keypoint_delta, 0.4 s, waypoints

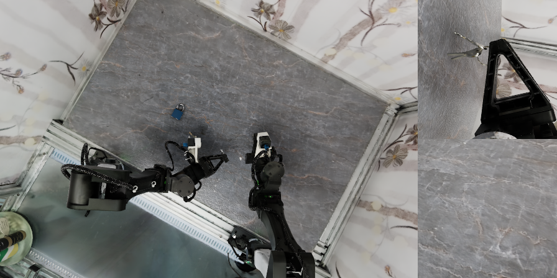R 178 841 50, -10 44 89, 99 1 11, 1. L 56 817 -25, 86 23 45, 15 -97 21, 31. Camera 920, 1 100 5, 100 -1 0

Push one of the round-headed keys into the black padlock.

R500501499504501500495501499 L500503500497516498500492503
